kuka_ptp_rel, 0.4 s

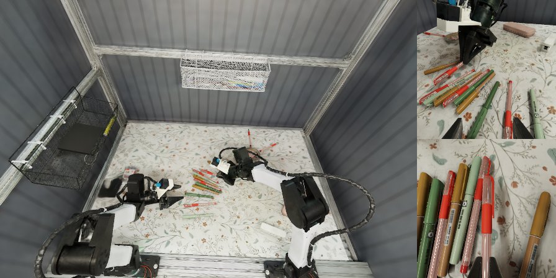R joints 25 114 70 -13 -28 -39, 384 -25 38, 22 64 -74, 96 -29 3, 8. L joints 0 81 19 26 67 34, 259 151 100, 31 -92 -23, -95 -32 -1, 50. Camera -69 31 871, 63 0 -77, 4 -100 2

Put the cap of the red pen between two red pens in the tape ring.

R: PTP_REL {A1 -7.92, A2 3.80, A3 10.59, A4 -29.18, A5 -12.55, A6 -30.10}
R: GRIP(0.0)
L: PTP_REL {A1 -12.12, A2 23.83, A3 9.56, A4 33.52, A5 -6.89, A6 -18.69}
L: GRIP(50.3)
